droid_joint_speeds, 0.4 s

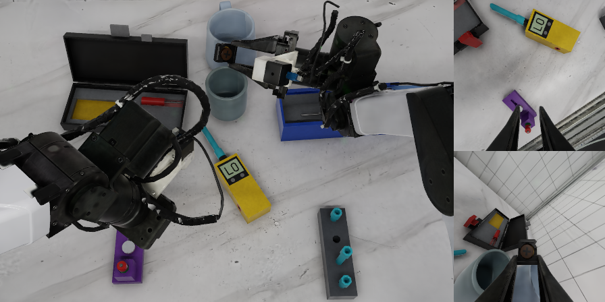R joints 16 135 80 56 -60 -48, 493 -15 135, 24 97 0, 65 -16 75, 29. L joints -41 84 59 -49 0 -4, 233 107 98, 20 -19 -96, -60 -80 3, 28. Camera 10 -4 703, 47 1 -88, 0 -100 -1

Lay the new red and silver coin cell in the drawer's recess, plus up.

[0.00, 0.01, 0.01, 0.00, -0.01, 0.00, 0.75, 0.09, 0.15, 0.20, -0.41, 0.02, -0.46, 0.69]
